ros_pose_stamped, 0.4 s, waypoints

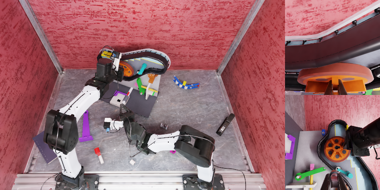R 317 96 208, 93 36 1, 0 -2 100, 9. L 532 115 264, 85 -36 -38, -39 -92 1, 8. Camera -132 21 962, 57 -3 -82, -1 -100 3
right_pose: {position: {x: 0.3167, y: 0.0959, z: 0.2084}, orientation: {x: 0.402, y: 0.578, z: 0.589, w: 0.397}}
right_gripper: {position: 0.0094}
left_pose: {position: {x: 0.5315, y: 0.1151, z: 0.2640}, orientation: {x: 0.815, y: -0.163, z: 0.544, w: 0.112}}
left_gripper: {position: 0.0080}

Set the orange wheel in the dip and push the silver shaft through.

right_pose: {position: {x: 0.3523, y: 0.1527, z: 0.2035}, orientation: {x: 0.399, y: 0.587, z: 0.581, w: 0.398}}
right_gripper: {position: 0.0000}
left_pose: {position: {x: 0.5433, y: 0.1109, z: 0.2478}, orientation: {x: 0.836, y: -0.169, z: 0.512, w: 0.103}}
left_gripper: {position: 0.0000}
